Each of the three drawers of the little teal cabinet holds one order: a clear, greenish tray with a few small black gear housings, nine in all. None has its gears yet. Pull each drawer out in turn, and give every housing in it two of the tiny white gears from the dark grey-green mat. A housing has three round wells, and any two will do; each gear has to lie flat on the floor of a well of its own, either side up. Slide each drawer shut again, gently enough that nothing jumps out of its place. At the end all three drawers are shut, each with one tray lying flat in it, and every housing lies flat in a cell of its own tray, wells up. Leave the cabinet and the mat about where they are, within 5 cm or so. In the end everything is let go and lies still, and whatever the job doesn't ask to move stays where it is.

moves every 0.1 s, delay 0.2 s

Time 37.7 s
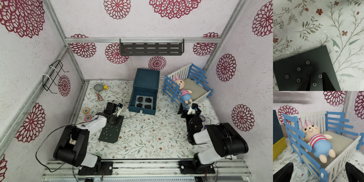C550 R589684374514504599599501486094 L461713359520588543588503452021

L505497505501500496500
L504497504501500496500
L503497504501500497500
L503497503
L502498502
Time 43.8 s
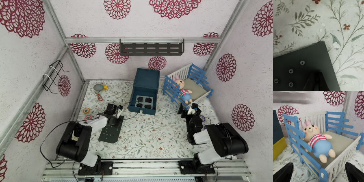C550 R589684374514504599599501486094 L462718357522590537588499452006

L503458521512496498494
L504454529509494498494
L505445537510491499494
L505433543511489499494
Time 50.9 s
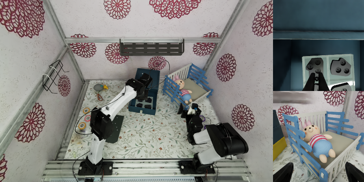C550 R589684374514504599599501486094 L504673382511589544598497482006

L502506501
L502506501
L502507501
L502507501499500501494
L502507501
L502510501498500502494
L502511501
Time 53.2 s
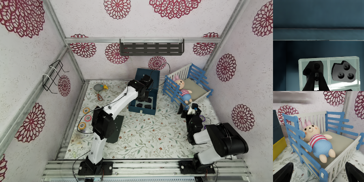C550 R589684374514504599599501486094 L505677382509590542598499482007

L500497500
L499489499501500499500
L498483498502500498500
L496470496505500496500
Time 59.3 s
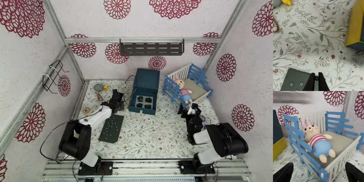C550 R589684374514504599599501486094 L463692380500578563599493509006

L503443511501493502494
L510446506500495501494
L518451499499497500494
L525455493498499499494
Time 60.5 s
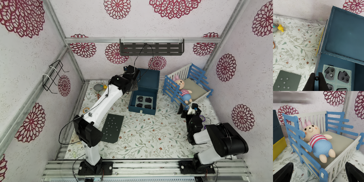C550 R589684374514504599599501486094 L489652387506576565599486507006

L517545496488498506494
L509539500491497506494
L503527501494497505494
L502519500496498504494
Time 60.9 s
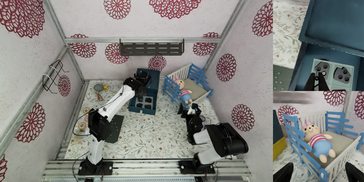C550 R589684374514504599599501486094 L499668385502585553600494506006

L501510499498498502494
L501503498
L501501498
L501501498499499501494
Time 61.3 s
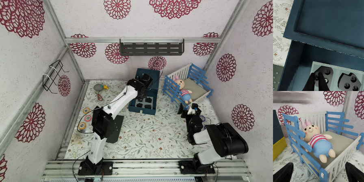C550 R589684374514504599599501486094 L500675386499587549600497507006

L502502497
L502502497
L502502497
L502503497
L503503497
L503504497
L503506497498499502494
L503508498498499502494
L502509498498499502494
L502505498
L502502497
L502501497
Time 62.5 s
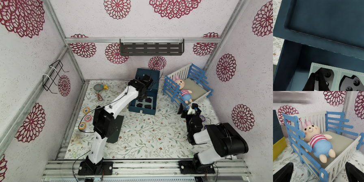C550 R589684374514504599599501486094 L500677386498588547600499507006

L502501497
L502501497
L501501497
L501501498
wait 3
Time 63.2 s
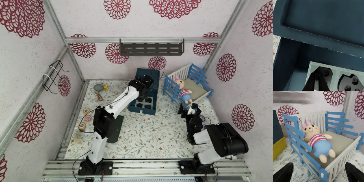C550 R589684374514504599599501486094 L501678385498588547600499507006

L499497501
L499497501
L499498501
hold
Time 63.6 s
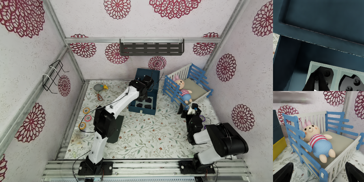C550 R589684374514504599599501486094 L501678385497589546600499508006

hold
L500500500500500501514
L500500500500500500509
L501500500500500500506
hold
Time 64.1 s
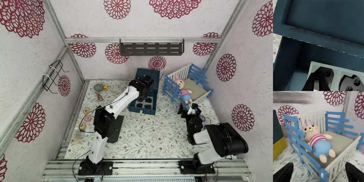C550 R589684374514504599599501486094 L500678385496588547600500508012

L500495499501500499500
L499489499502500498500
L497474497505500496500
L496460495508500494500
L490442492512500490500
L485427490515500487500
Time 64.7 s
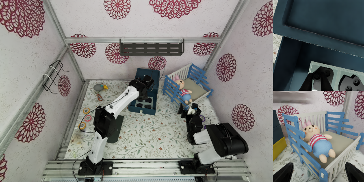C550 R589684374514504599599501486094 L500677385497588547600500508014

L477433493516500487507
L472447498515500488507
L464473505512499492500
L460489511511499493500
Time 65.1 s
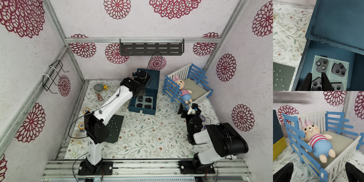C550 R589684374514504599599501486094 L496659382505581558599488508019

L460500512511500495500
L460502512512501496500
L463504511513502497500
L464507510513502498500
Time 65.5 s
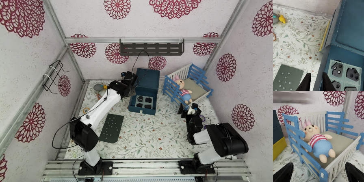C550 R589684374514504599599501486094 L481660383503578563598486513021

L468518506511504499500
L472526503509505501500
L478537498506508502500
L482543495504511503500
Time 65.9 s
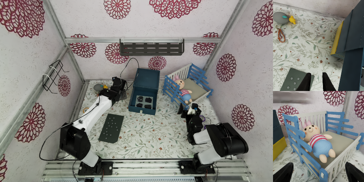C550 R589684374514504599599501486094 L466670383499575566598488514021

L485547489502513503500
L487548486501515502500
L492542484501518502500
L495536485501519501500
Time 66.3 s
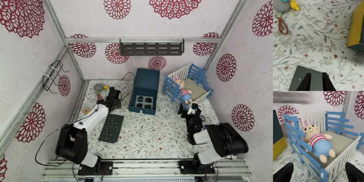C550 R589684374514504599599501486094 L456694375498581559600496508021

L499525488503522501500
L500519490503524500500
L503515494502519499500
L505515498500514499500
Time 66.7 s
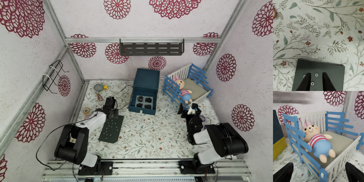C550 R589684374514504599599501486094 L452707368503585553600500494021

L507514500499510498500
L506518498497507498500
L504512498499505498500
L503506499500503498500
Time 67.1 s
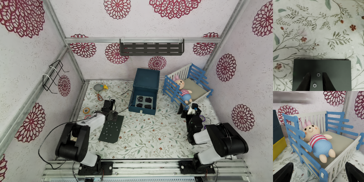C550 R589684374514504599599501486094 L452713366507587549599501483021

L502502500501503498500
L502502500501502497500
L502502500501502497500
L502502500501502497500
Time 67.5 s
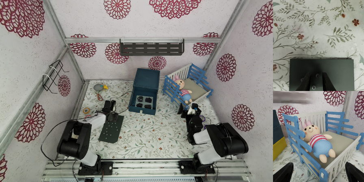C550 R589684374514504599599501486094 L452715366508588547598501482021

L502502500501502497500
L502503500501502498500
L501502500501502498500
L501502500501502498500
L501504500501502498500
L501506499
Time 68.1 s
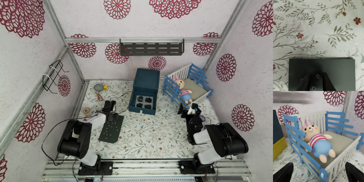C550 R589684374514504599599501486094 L452716366508588546598501482021

L501506499500502498500
L501505499
L501503499500502497500
L502501500501502497500
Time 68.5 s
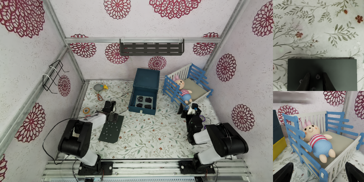C550 R589684374514504599599501486094 L452718365508589546598501482021

L502501500501502497500
L503501500501502498500
L503501500501502498500
L502501500
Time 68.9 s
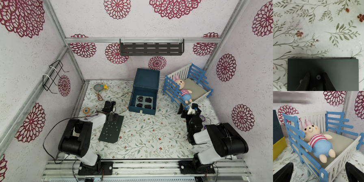C550 R589684374514504599599501486094 L452718365508589545598501482021

hold
hold
hold
hold
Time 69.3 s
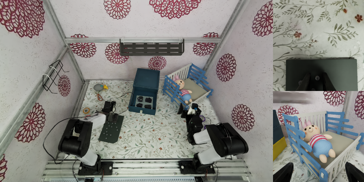C550 R589684374514504599599501486094 L452718365510588546598500480021

hold
L500500499500500500479
L499500499500500500479
L500501499500500500493
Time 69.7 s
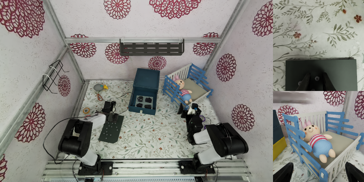C550 R589684374514504599599501486094 L452718366510588546598499480014

L500500499500500500494
L500494500502500499494
L500488501503500499494
L501477504507500498494
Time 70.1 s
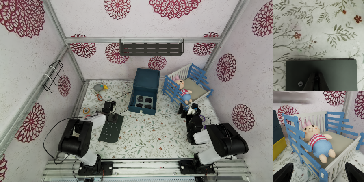C550 R589684374514504599599501486094 L452718366510588546598499480006

L502466508511500498494
L504461514511500498494
L507462519509500499494
L512458526507501500494
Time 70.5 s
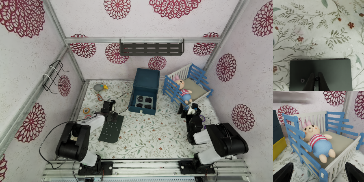C550 R589684374514504599599501486094 L453713367512585552598499480006

L515449533507501501494
L521440535508501501494
L522440533506501502494
L522441526504500502494
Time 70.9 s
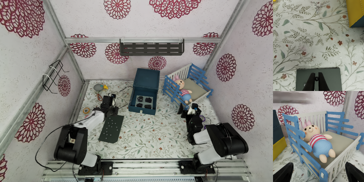C550 R589684374514504599599501486094 L456699375514579559598500478006

L521441522503499502494
L523442516503499501494
L525443512502500500494
L528447506501500500494
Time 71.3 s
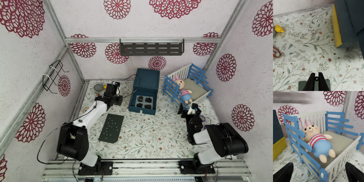C550 R589684374514504599599501486094 L465679386516574566597502475006

L531450503500501499494
L536456497499502499494
L539461493497502498494
L542470488496503498494
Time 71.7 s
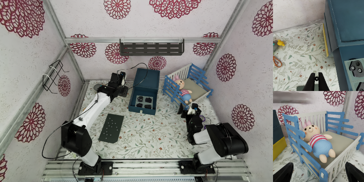C550 R589684374514504599599501486094 L476660390520570568596502471006

L544477485494503498494
L548494482492504500494
L553507480490504501494
L553525479488503503494
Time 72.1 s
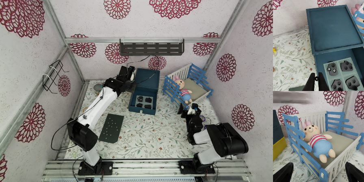C550 R589684374514504599599501486094 L492649388527570566593498463006

L551535479488503504494
L538539486489501505494
L527538492490499506494
L515534500493497505494
